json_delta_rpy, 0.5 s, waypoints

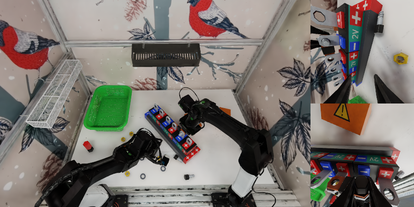R 312 -99 142, 12 12 -99, -80 -58 -17, 26. L 255 48 100, 52 -59 -61, -47 40 -79, 46. Camera -111 72 887, 64 -1 -77, -2 -100 0

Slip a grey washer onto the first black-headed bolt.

{"right": {"position": {"x": -1.9, "y": 3.8, "z": -1.1}, "rotation": {"roll": 0.6, "pitch": 0.6, "yaw": 0.6}, "grip": 0.00}, "left": {"position": {"x": -17.7, "y": 47.7, "z": -21.8}, "rotation": {"roll": 18.2, "pitch": 17.5, "yaw": 9.4}, "grip": 0.52}}
